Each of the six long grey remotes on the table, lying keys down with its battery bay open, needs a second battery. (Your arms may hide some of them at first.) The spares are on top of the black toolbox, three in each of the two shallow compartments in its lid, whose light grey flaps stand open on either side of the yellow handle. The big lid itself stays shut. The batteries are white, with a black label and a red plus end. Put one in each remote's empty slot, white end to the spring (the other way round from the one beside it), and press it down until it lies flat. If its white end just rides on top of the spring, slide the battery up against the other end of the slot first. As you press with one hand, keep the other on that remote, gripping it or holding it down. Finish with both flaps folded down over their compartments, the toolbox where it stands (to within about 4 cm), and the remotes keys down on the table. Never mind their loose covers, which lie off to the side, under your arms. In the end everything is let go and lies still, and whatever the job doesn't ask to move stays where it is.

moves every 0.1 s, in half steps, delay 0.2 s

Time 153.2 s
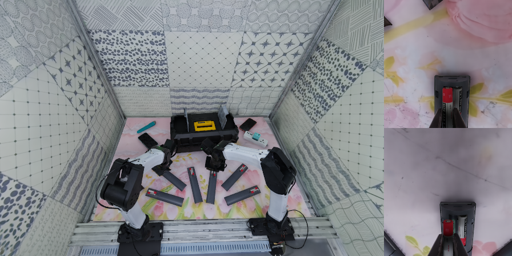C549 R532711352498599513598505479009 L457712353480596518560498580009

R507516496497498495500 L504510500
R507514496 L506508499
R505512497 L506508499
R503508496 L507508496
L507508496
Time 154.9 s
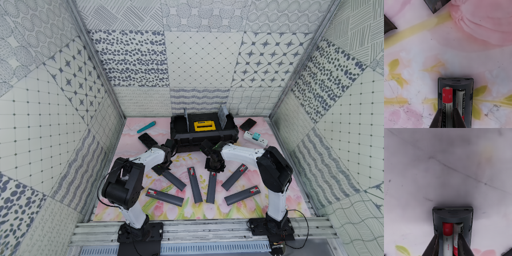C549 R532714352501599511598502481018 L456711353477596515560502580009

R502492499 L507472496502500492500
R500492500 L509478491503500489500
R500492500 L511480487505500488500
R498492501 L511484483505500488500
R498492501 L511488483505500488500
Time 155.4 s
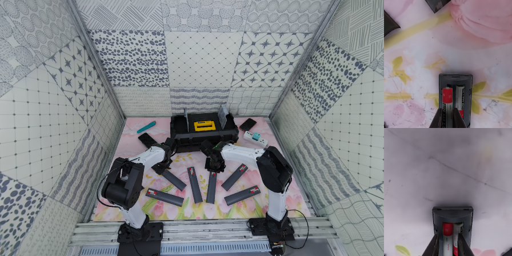C549 R533714352501599511598502481018 L457710352479597514561502579009

R498492501 L509488491505498488500
R497494504 L510484497506498490500
R497496504 L508482502507498492500
L506480503508498493500
L506480503506498494500
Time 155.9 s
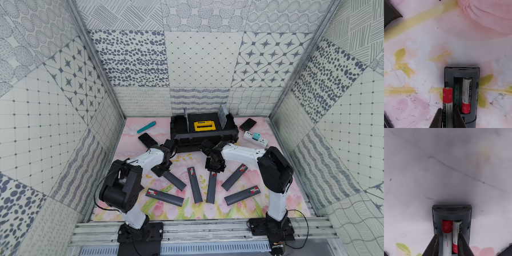C549 R533714352500599511598502481018 L458711349482598512561501579009

L505480502506498494500
L504482503506498494500
L503490501
hold
L498502496
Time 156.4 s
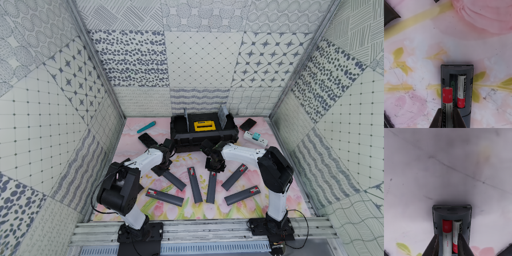C549 R533714352500599511598502481018 L458708350485598516561497579009

L498504496
L498504496
L498502496
hold
hold
hold
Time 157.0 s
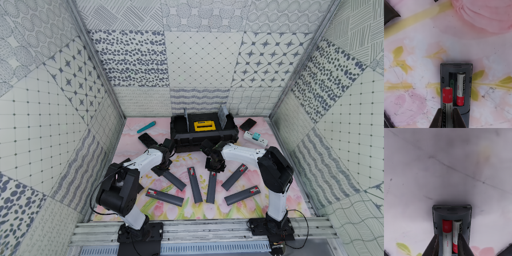C549 R532713352500599512598502481018 L459708350485598516560497580009

L502504508502500499500
L506506515505498497500
L506512515504498498500
L505518513502500499500
L503526510496502502500
L503532505495502503500
L500532504493502504500
L501528506495502503500
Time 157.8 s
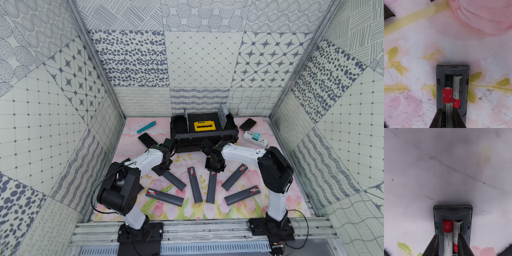C549 R532713352500599512598502481018 L459710351485598516560497580009

L501520506
L498514508499504503500
L496512509501504506500
L491510512502504508500
L486510512502504512500
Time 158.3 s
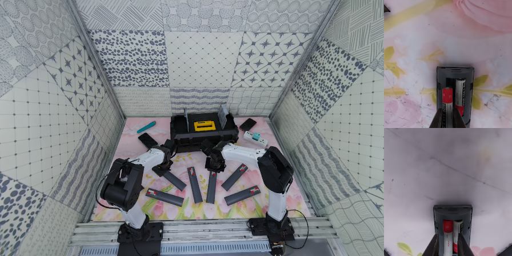C549 R532713352500599512598502481018 L459712351484598514560498580009

L485510510502504512500
L489510509501504511500
L490510508499504507500
L492510507499504507500
L494510506499504507500
